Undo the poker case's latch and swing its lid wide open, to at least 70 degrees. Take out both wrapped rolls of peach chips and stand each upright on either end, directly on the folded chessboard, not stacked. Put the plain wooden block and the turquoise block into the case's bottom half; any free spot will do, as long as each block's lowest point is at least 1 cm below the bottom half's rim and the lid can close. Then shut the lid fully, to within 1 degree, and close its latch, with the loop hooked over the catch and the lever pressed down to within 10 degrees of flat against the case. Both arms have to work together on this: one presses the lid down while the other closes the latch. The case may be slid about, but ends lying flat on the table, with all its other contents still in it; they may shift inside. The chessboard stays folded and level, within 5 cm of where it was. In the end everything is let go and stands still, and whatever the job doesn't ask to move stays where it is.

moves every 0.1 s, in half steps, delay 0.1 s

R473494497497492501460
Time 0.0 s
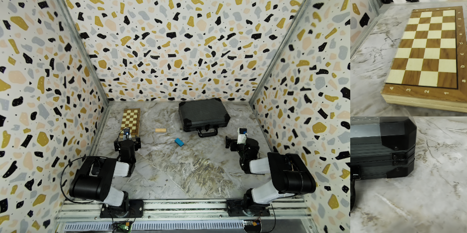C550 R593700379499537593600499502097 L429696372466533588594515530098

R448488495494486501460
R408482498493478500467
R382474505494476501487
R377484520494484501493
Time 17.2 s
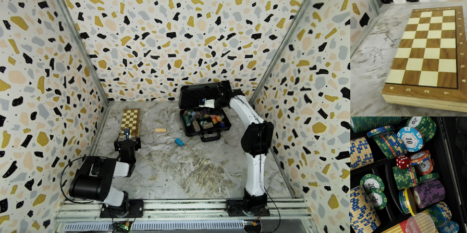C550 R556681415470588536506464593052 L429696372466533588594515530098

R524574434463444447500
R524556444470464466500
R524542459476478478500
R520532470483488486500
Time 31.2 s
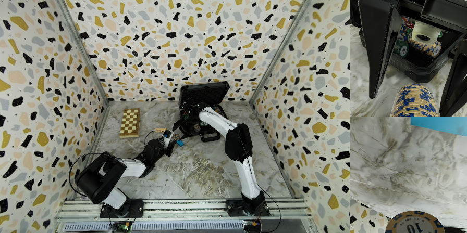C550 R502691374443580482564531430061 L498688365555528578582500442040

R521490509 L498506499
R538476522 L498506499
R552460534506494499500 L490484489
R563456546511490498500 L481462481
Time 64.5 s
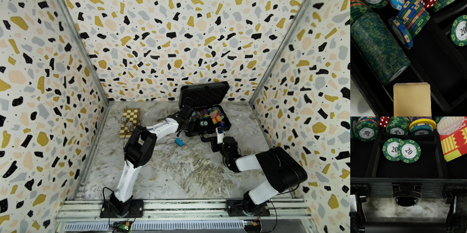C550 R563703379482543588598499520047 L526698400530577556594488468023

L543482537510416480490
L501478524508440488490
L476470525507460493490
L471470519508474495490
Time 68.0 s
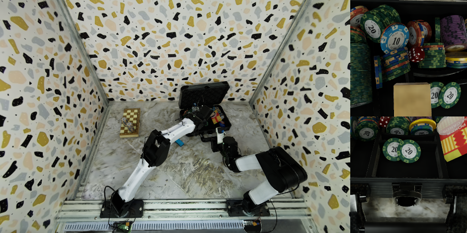C550 R563703379482543588598499520047 L539692407513570571596475507023

L483620508476500511490
L480612501481500511490
L485592497485498509490
L488580497490498508490
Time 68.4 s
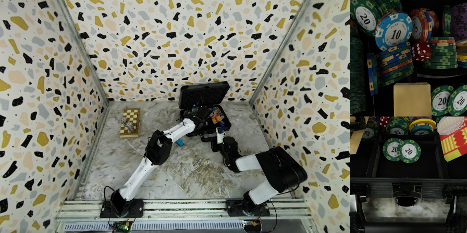C550 R563703379482543588598499520047 L539701409513574566597475508023

L488578497490498508490
L487574499490498508490
L488574497490498508490
L487572499490498508490
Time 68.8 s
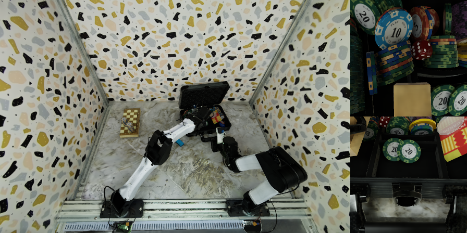C550 R563703379482543588598499520047 L539701409514574566596475508023

L487572499492498509514
L487570499492500509506
L485564497493500507500
L488544497494500506500
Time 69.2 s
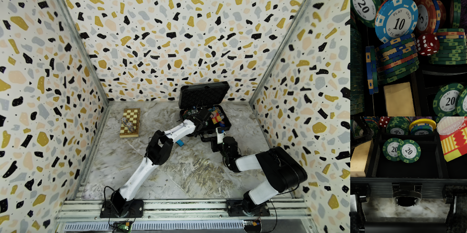C550 R563703379482543588598499520047 L538707409512575565597477509031

L493514503
L500494504
L498492503
L497470493506500502500
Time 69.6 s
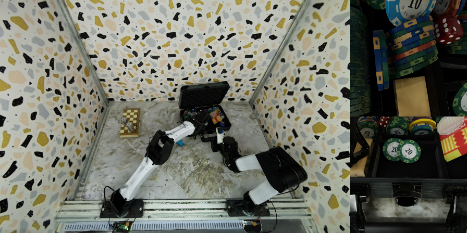C550 R563703379482543588598499520047 L537711409511577563597478509029

L495446485511500502500
L487422468509494504500
L478396453510490507500
L455390426495472508500
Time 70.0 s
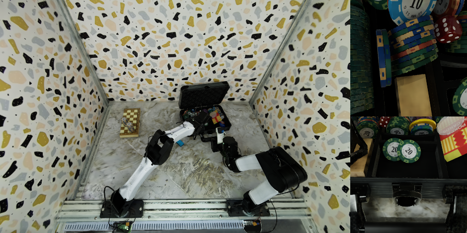C550 R563703379482543588598499520047 L536710407510576564597479510029

L441390400483456508500
L425416377467440507521
L408440362459428509521
L396472356452426512512
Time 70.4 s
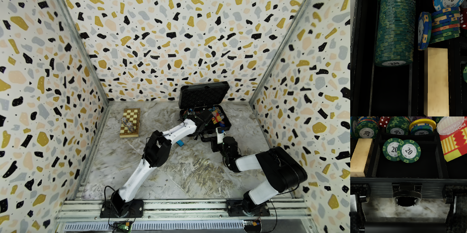C550 R563703379482543588598499520047 L531700396497582557594483530043

L388498353450424515500
L402510372455438514500
L425504392463450509500
L450494422477468506500
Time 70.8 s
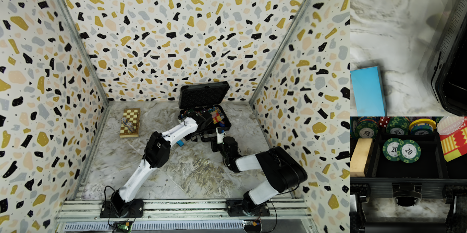C550 R563703379482543588598499520047 L519701381478591535579496562049

L469478444485482505500
L482468462493492503500
L486464470
L489464474
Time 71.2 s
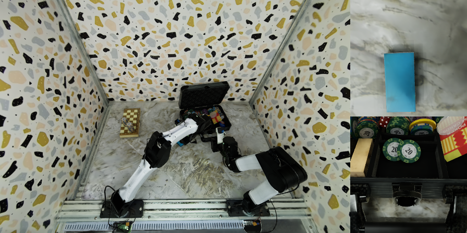C550 R563703379482543588598499520047 L515704376474593526572501569049

L489464474
L490466479
L492476483
L496490488
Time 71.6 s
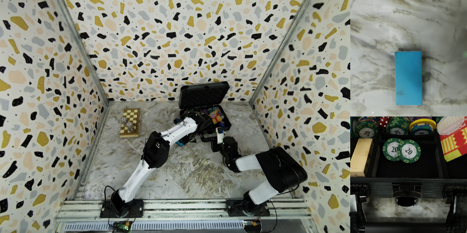C550 R563703379482543588598499520047 L514700374474593525571501570049

L498504492
L499508497
L502508501
L501506503
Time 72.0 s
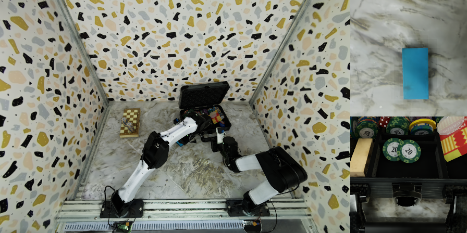C550 R563703379482543588598499520047 L513699373473593525572503570049

L502504504
L502504504
L502504504
L502504504
L502504504
L502504504
L501504503
L502504504
L502504501
L497530512
L491560518
L488582523
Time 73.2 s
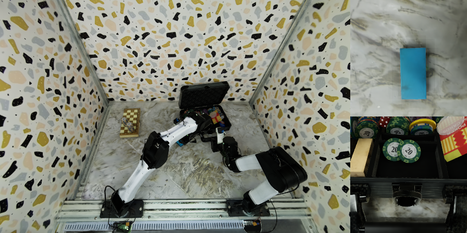C550 R563703379482543588598499520047 L514699373473593525572502570049

L483590527
L484576532
L486566529
L488556523
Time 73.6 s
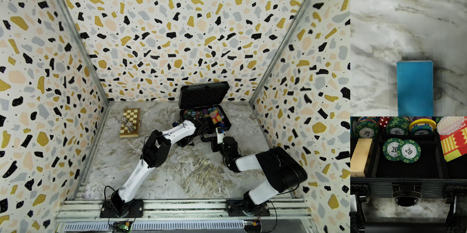C550 R563703379482543588598499520047 L511711376472593524571503570049

L489554521
L490542515
L491530511
L490520505
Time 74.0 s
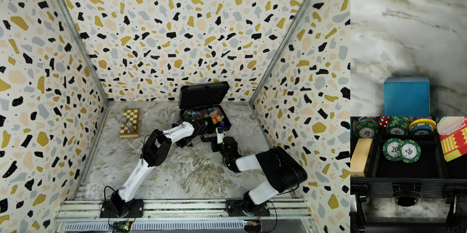C550 R563703379482543588598499520047 L511716378474593525572501570049

L489516502
L488516500
L488516500
L488512500498500503493
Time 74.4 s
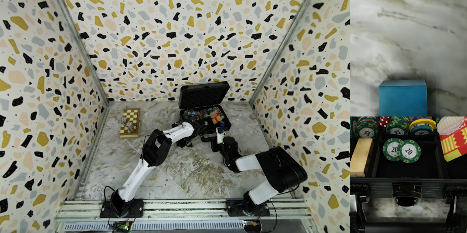C550 R563703379482543588598499520047 L511717378474593525572501570049

L492508502499500502493
L494504501499500502486
L497502501500500500486
L500502500500500500486
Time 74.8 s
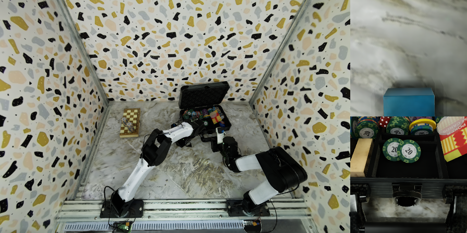C550 R563703379482543588598499520047 L510718379473593525572502570035

L500502500500500500487
L499500497500500500490
L499500497500500500491
L499500497500500500493
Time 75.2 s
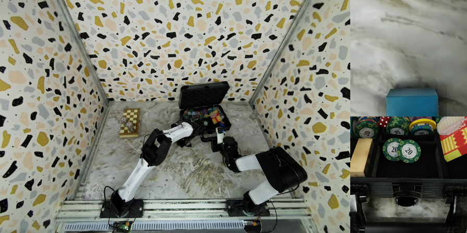C550 R563703379482543588598499520047 L510718379473593525572502570029

hold
L502470497
L504438493
L511402498503506499490
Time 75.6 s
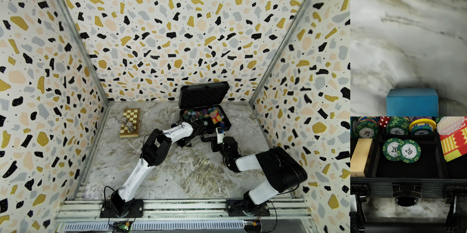C550 R563703379482543588598499520047 L510718378473593525572503570029

L519368503505510496490
L537358531514536493490
L547360552521560490490
L559394579526580489490
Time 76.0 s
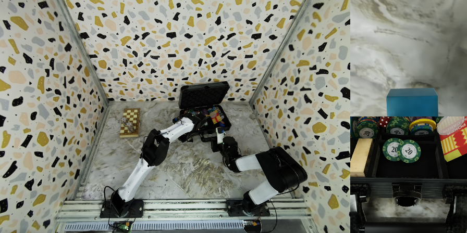C550 R563703379482543588598499520047 L513706382477593529577500564029

L576412604534592481490
L578434608533582478490
L571448601531568477490
L556452568525546483490
